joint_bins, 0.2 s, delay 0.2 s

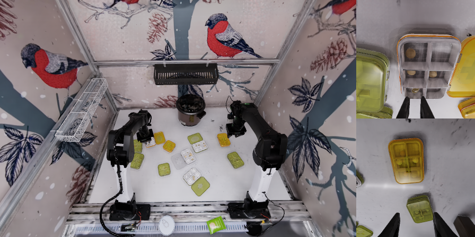R joints 4 115 104 -81 1 0, 379 -283 124, -2 -1 -100, 6 -100 0, 42. L joints -5 122 95 -65 3 -23, 395 260 40, -4 -3 -100, 30 -95 2, 12. Camera -118 50 887, 65 0 -76, -1 -100 -1

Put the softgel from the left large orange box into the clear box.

128 128 128 128 128 128 117 128 131 129 128 128 128 31
